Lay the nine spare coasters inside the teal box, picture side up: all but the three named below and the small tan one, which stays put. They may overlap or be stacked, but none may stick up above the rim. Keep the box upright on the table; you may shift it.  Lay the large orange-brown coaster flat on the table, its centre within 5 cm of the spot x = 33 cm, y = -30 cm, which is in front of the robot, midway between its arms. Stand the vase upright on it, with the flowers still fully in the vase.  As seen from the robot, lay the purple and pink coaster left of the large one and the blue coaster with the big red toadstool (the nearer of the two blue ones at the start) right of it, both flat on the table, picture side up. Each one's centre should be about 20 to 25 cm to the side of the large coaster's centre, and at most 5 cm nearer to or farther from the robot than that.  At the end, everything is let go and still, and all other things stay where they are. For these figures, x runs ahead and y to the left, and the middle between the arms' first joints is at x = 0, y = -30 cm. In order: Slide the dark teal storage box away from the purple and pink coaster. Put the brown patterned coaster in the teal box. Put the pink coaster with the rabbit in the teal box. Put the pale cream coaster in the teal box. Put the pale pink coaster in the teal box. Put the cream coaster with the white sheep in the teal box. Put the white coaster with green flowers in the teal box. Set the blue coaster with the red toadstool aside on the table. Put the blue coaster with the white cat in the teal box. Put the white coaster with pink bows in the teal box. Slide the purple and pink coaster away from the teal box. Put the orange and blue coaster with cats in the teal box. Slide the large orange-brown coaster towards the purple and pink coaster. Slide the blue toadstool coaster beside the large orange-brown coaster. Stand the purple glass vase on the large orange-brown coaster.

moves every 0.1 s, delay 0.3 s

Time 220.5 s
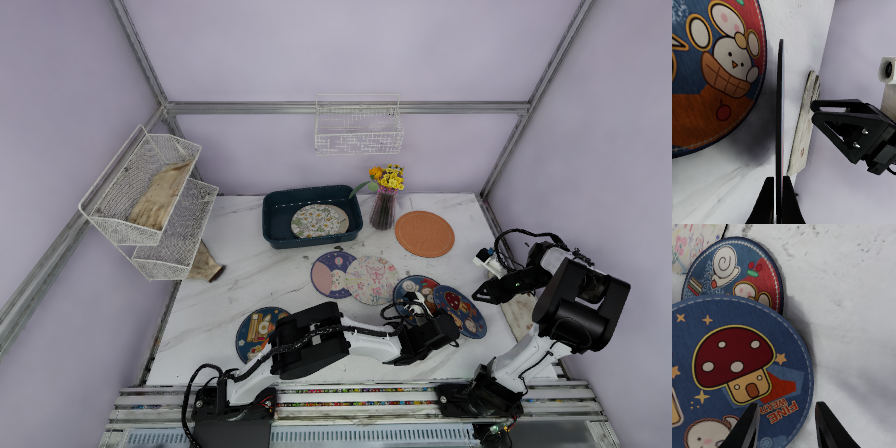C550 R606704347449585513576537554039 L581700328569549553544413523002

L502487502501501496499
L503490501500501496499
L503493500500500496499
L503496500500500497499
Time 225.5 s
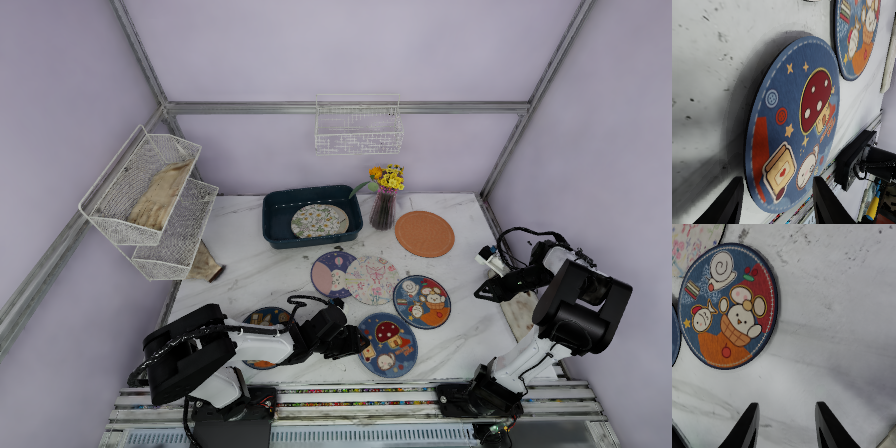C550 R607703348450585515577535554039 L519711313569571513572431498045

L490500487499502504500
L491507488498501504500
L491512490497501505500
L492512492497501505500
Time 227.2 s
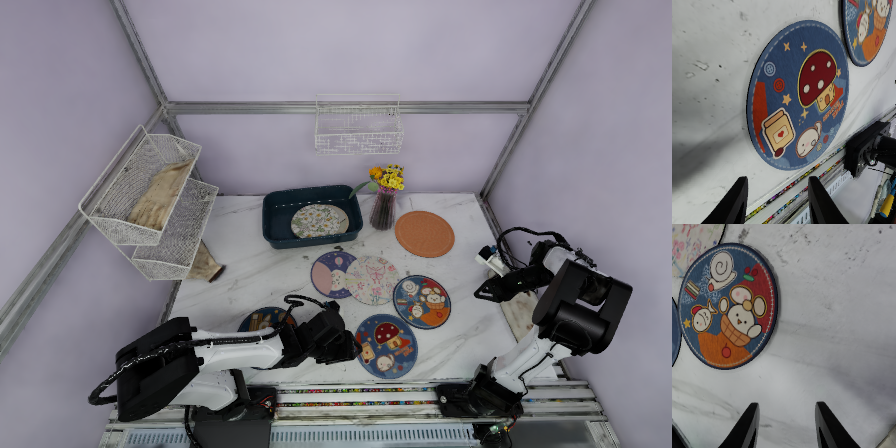C550 R607703348450585515577535554039 L514707309564576512577436496039

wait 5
R496500501500502500500 L507498507501499502500
R493500503500504500500 L512497514502497504500
R488501504500506500500 L522494525504495506500
R482501504500508500500 L530488533506493506500
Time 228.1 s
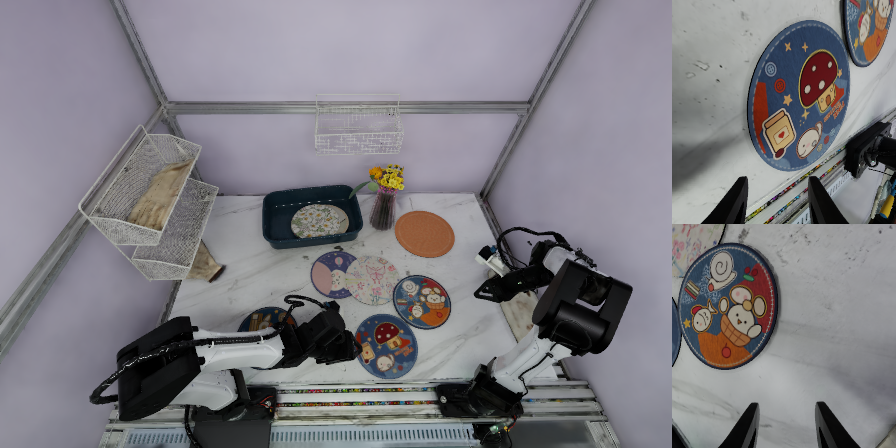C550 R607703348450585515577535554039 L514707309564576513577436496039

R479502504500508501500 L531488535506492507500
R480501506500510501500 L528490535506492509500
R481502507500511502500 L525493535506491511500
R481502507500511502500 L523494534506491512500
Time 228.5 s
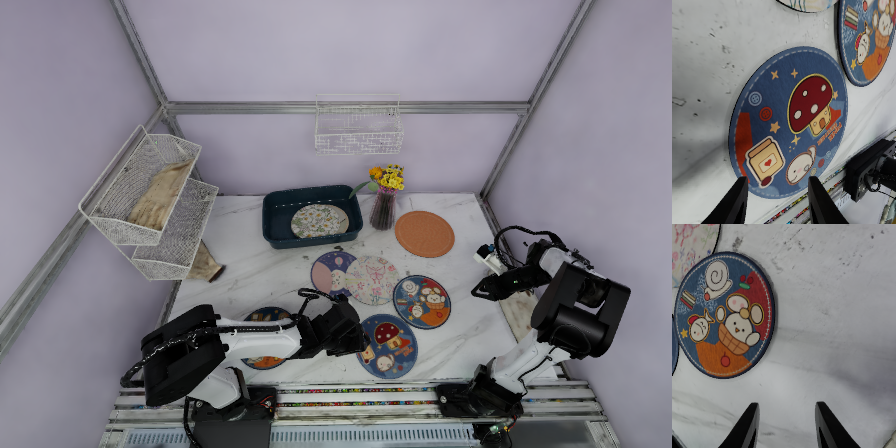C550 R604703349453586518581534548039 L523707317558579519581441498039

R480502507501511502500 L522495534506491512500
R481501508501511502500 L521496534506491512500
R481501508501511502500 L519496533506491513500
R482502509501511501500 L519496533506490513500
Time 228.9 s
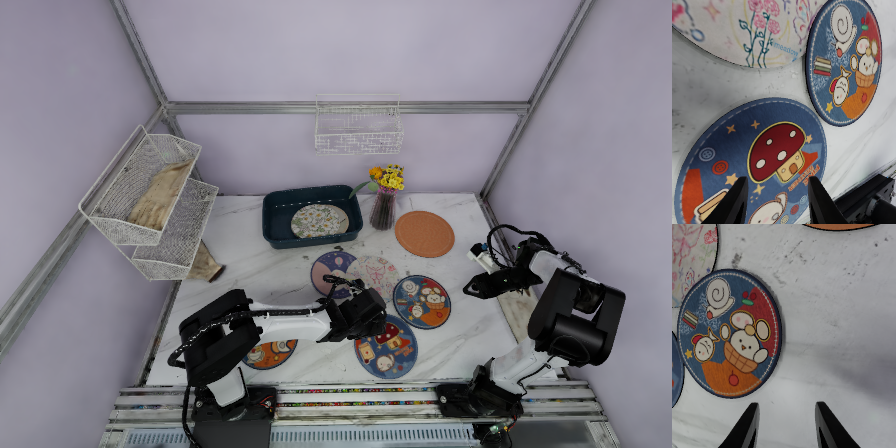C550 R599703351455586522585534540039 L534704328549582528586448501039

R482503508501511501500 L517497531505491513500
R485503507501510501500 L513498528504492512500
R490503506501508500500 L506500522503493511500
R493508505501507500500 L500506516502494510500
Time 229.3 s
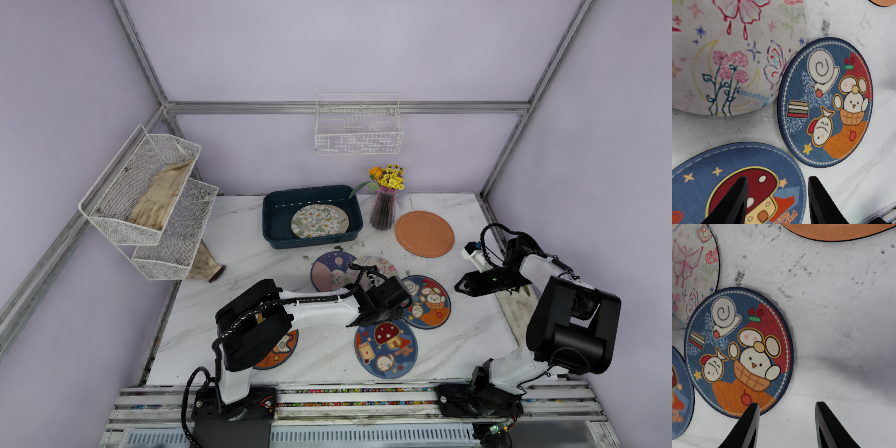C550 R593703353456586526588535532039 L544703338540584537589455505039

R495512503500505499500 L498509513502495509500
R495515502500504499500 L498511511502496508500
R497513502501503498500 L500509510502496506500
R498513502501502498500 L500506509501497505500
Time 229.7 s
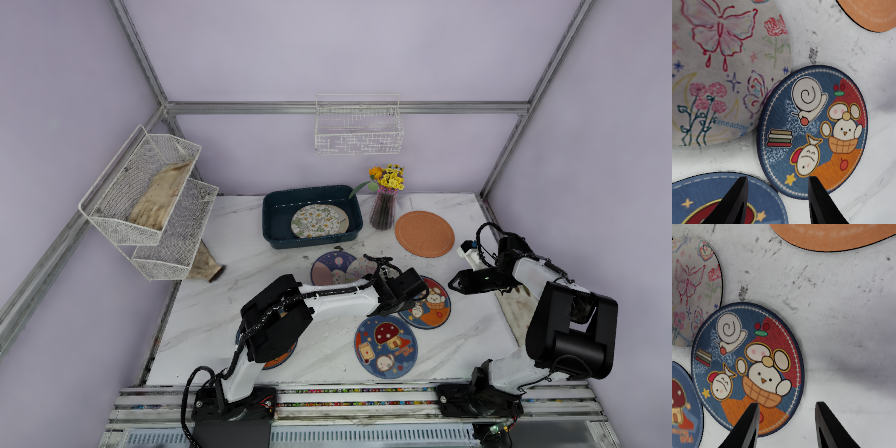C550 R590704354457585529590536526039 L548704344532585542592461508039

R499513501 L499504507501498504500
R499514501 L498505505501498503500
R499516500 L497507503501498503500
R499517499 L497508503
